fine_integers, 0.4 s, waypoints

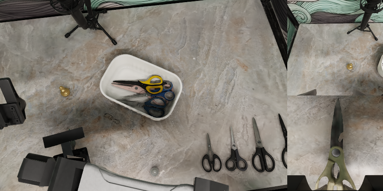R 143 182 56, 15 20 -97, 18 -97 -17, 30. L 336 302 215, 74 1 -67, 0 -100 -1, 74. Camera 139 6 735, 33 -5 -94, -14 -99 0
14277,18234,5601,-29306,-2449,-2473,2980,33576,30221,21514,-28602,90,-12744,7390

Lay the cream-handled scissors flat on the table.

12365,21348,4690,-29023,21,-2613,0,33576,30219,21503,-28606,94,-12738,7390
